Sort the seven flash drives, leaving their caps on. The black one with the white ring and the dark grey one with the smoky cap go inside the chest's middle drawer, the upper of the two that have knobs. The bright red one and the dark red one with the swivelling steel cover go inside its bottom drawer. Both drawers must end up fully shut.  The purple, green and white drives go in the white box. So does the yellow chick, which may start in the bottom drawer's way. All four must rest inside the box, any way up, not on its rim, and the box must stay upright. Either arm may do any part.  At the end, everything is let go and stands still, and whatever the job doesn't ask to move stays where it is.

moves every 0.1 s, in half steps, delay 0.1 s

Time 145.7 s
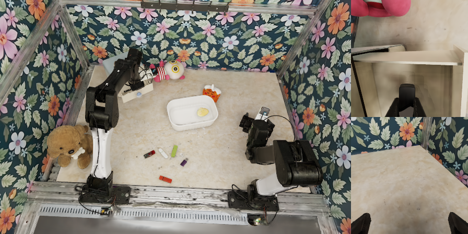C557 R602712388536531588593499462092 L456714439501591542539539416019

R437508461480508508493 L498474495498490495512
R439516453475514510493 L498452490499480488500
R445526449470518510492 L501430485499466479500
R451528446467522508500 L501418480499456475500
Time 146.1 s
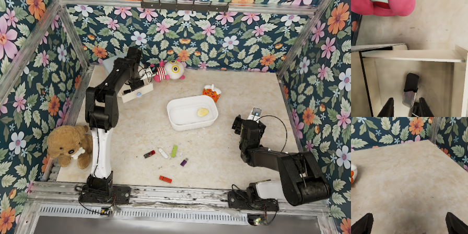C557 R588710384532539587594501465084 L456711439501590543546538419030

R454530440467522508494 L503410472501450471500
R455528439467524508500 L503400468505448469500
R457526435468524506494 L505396464508448468505
R459522436470524507500 L508392466510448467505
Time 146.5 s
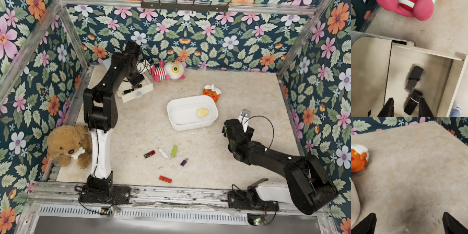C557 R575713378531552579592503462076 L455701437501590544567532433032

R460524434469524504494 L511394465512448468505
R462526433470524502500 L514400464514448469500
R460522432470524502494 L516406456516446470500
R462518433471524503500 L520410452517448471500
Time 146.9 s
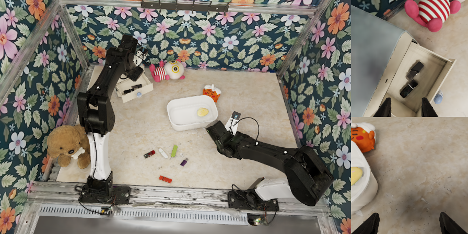C557 R562715370531565569590503457069 L455688434501587550586525455037

R463514436472522501494 L523444447518448473500
R461516435471520503500 L521478450519448476500
R458518433470518505494 L516516461523446478505
R455516434470518505500 L515530476529444479505
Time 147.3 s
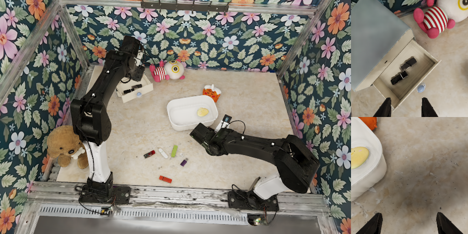C557 R552717363531574560587503451062 L458685425497584554596517478039

R452514435470518505494 L512534486536444482500
R452514435470516505495 L512528495542444483500
R452514435470516505494 L512524499548444484500
R453514433470514502500 L509524500550442485500
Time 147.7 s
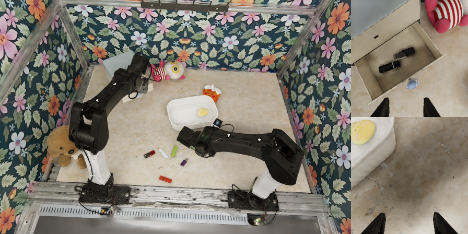C557 R539718357527582550584505446054 L460698420487579560599514503041

R452514435470514502494 L504526505551442488500
R452512435470514502495 L501528507551442492500
R454512436470514502494 L492530516552442495505
R454512436470514502500 L485544521547442500505
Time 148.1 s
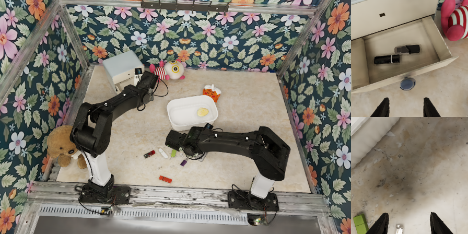C557 R527720349522590539581505442047 L461705419473567569595508530043

R452512435471512503494 L476550528538452501500
R452514435471512503500 L473542531528462503500
R458520438472512501495 L472516533521476502500
R464528443472512501500 L474498534517484502500
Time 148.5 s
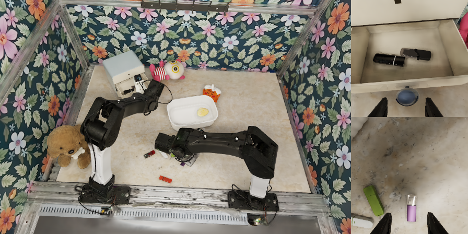C557 R514721342515595528578506438040 L459715423460558571588504547045

R488524458478510495500 L470490545513490502500
R507516470484506492500 L465488554510492503500
R513506480491504491500 L464492560505496503500
R514502485494502490500 L467496560
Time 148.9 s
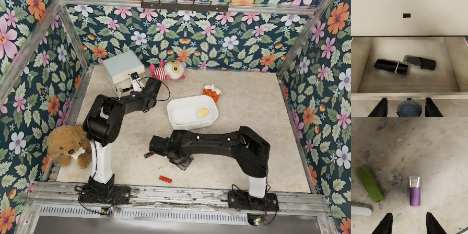C557 R511724338513597520576503435039 L453714430456555571586501552045

R515502488496500491500 L473498556
R517502489497500489500 L479500550
R516502490497500489500 L485502542
R515502492496500491500 L491502536
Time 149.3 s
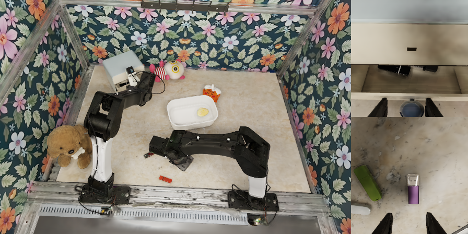C557 R511724337514597519576502435039 L448713437456554571585501552045

R512500495496500494500 L493502530
R508500497 L496502525
R504500500 L500504518
L500504518
